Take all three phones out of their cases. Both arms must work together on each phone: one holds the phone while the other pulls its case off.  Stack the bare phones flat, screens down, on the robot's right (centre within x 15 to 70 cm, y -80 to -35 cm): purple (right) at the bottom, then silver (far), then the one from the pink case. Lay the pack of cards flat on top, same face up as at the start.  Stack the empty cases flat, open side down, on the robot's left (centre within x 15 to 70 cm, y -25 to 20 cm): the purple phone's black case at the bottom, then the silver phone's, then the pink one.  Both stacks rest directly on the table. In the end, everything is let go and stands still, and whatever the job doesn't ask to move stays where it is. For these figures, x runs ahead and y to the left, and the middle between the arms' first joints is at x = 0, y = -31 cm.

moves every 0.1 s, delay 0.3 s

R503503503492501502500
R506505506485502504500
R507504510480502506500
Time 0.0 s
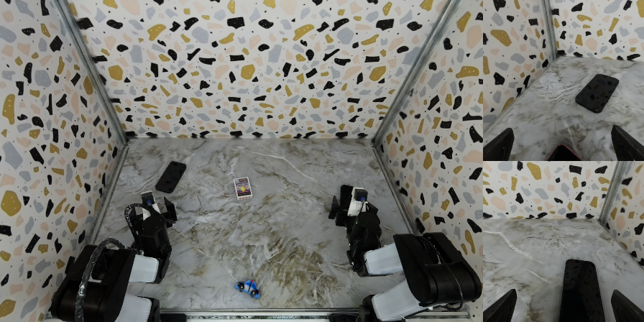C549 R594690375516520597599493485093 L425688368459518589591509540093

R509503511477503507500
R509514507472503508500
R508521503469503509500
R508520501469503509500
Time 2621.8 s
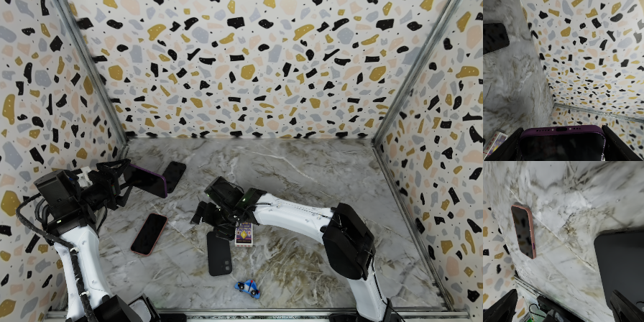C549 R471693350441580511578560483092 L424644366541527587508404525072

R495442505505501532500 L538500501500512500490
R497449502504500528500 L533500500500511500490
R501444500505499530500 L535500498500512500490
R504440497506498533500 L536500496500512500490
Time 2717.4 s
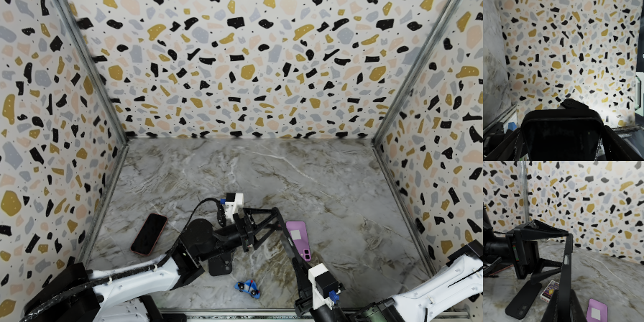C549 R530644305460497592591491540009 L523649332593490535491400495074

R483504483497491500491 L511497504
R483504483497491500491 L509496503
R483503483497491500491 L509496503
R483503483498491500491 L508496503
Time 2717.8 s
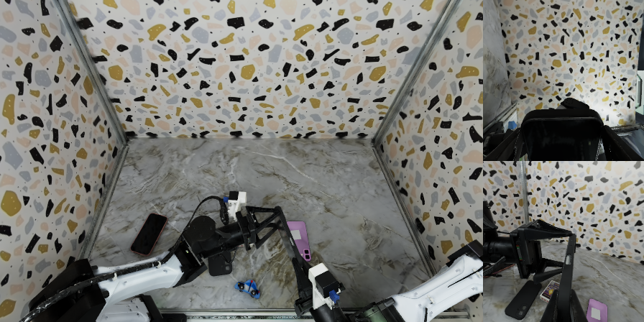C549 R530644305460497592591492540010 L524649332594491533492400496074

R483504483498491500491 L508496503
R482504483497491500491 L508496503
R483504483497491500491 L508496503
R483504483497491500491 L508496503
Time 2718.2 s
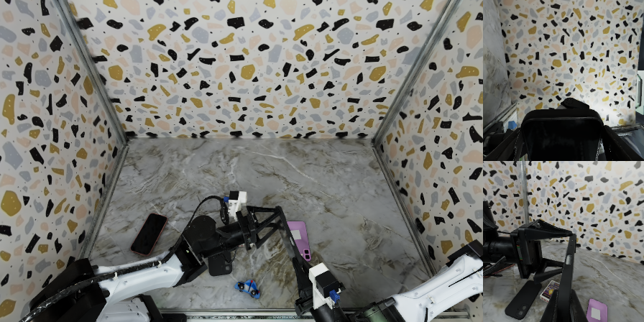C549 R531644305460497592591492540010 L524649333594491533492400496074

R483504483497491500491 L508496503
R483504483497491500491 L508496503
R483504483498491500491 L508496503
R483503483498491500491 L508496503
R483503483498491500491 L510496504
R483503483497491500491 L512496505500501499490
R483504483497491500491 L514497506
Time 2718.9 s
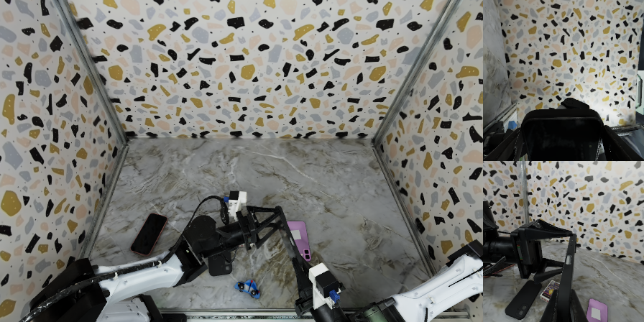C549 R531644305460497592591492540010 L524649333594491533492400496074

R483504483497491501491 L515496506500502499490
R483504482497490501491 L513497505
R483504482497490501490 L511497504
R482504482497490501490 L509497504
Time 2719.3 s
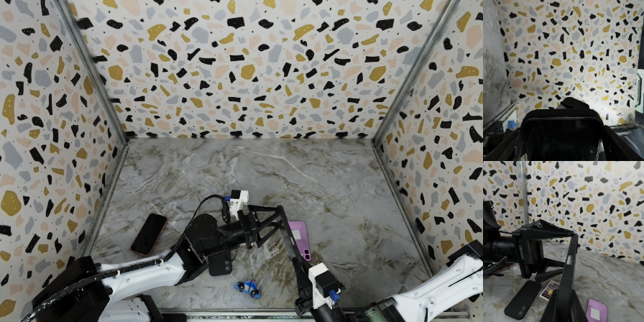C549 R531644305460497592591491539011 L525649333594490531491400496074

R482504482497490501490 L509497504
R483505482497490501490 L509497504
R483506483497490501490 L509498504
R483506483497490502490 L509499504
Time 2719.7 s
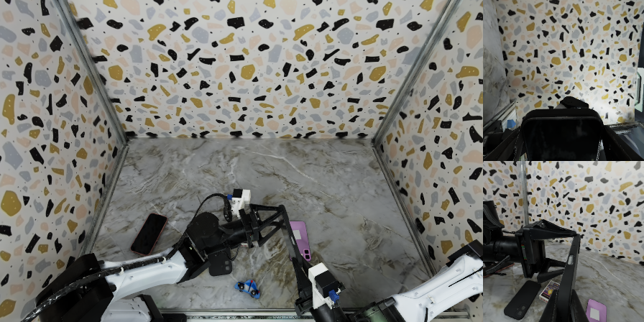C549 R530644305460497592591490539011 L526648333595490530491401496074

R483507483497490502490 L509500504
R483507483497490502490 L508500504
R483507483497490502490 L508500504
R483507483497490502490 L508500504
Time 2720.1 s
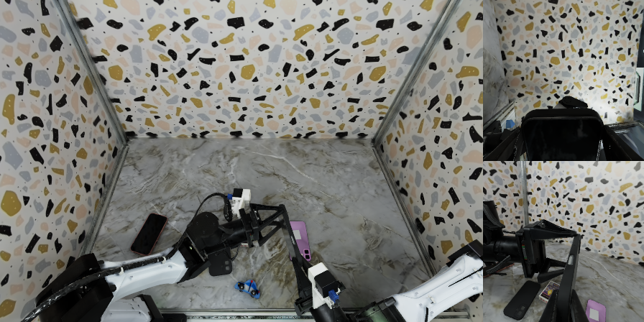C549 R530643305460497592591490539011 L526648333595490530490401496074

R483507483497490502490 L508500504
R484507483497490502490 L508500504
R484507483497490502490 L508500504
R484507483497490502490 L508500504
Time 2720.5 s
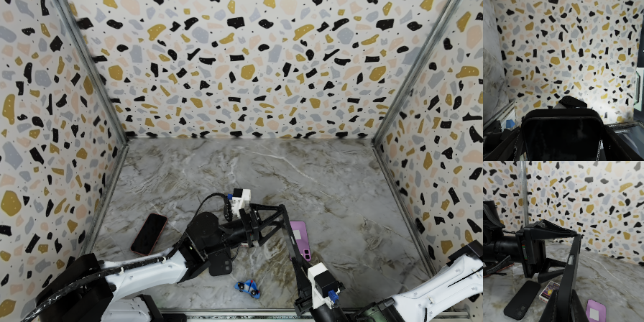C549 R530643305460497592591490539011 L526648333595490530490401496074

R484507483497490502490 L508500504
R484507483497490502490 L508500504500498502490
R484507483497490502490 L508500504499498503490
R484507483497490502490 L508500504499498504490
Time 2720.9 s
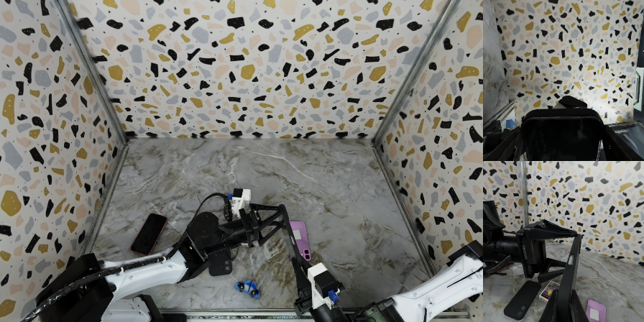C549 R530643305460497592591490539011 L526648333595490530490401496074

R484507483497490501490 L508500504498498505490
R484508483497490501490 L508501504499498505490
R484508483498490500490 L508501504499498504490
R484508483498490499490 L508501504499498503490
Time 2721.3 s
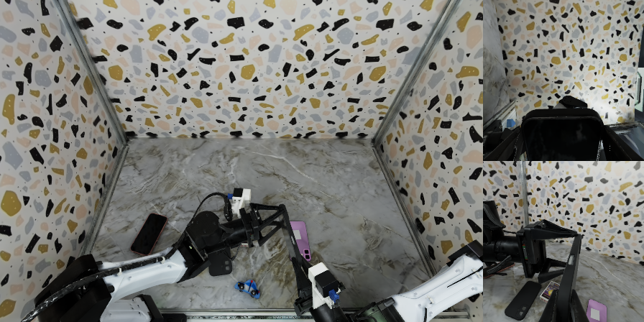C549 R530643305460497592592491539012 L526648333595491530492400496074

R484508483499490498490 L508501504
R484508483499490498490 L507500504
R484508483499490497490 L507500504
R484508483499490497490 L507500504
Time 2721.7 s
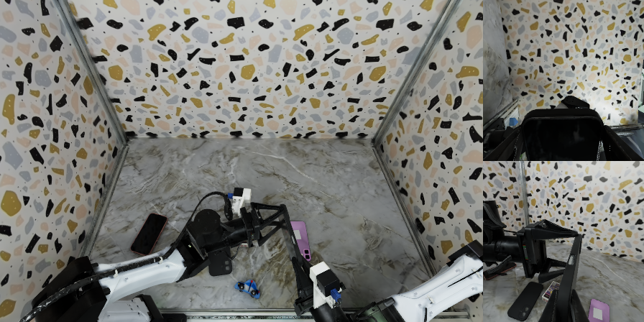C549 R530643305460497592592494539012 L527648333595494530494400498074

R484508483499490497490 L507500504
R483508483499490497490 L507500504
R483507483499490497490 L507499504
R483507483499490497490 L507499504
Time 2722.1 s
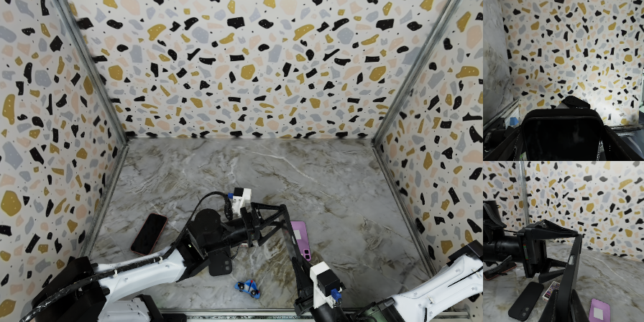C549 R530643305460497592592495540012 L527648333595495530495400498074

R483507483499490497490 L507498504
R483506483499490497490 L507498504
R483506483500490496490 L507498504
R483506483500490496490 L507498504500498503490
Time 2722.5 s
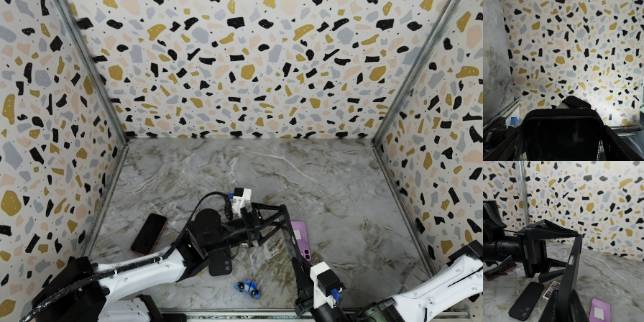C549 R530643305460497592592495540012 L527648333595495530496400498074

R483506483499490497490 L507498504499498504490
R483507483500490496490 L507499504499498505490
R483507483500490495490 L507499504499498504490
R483508483500490494490 L507500504500498503490
R483509483501490494490 L507500504500498502490
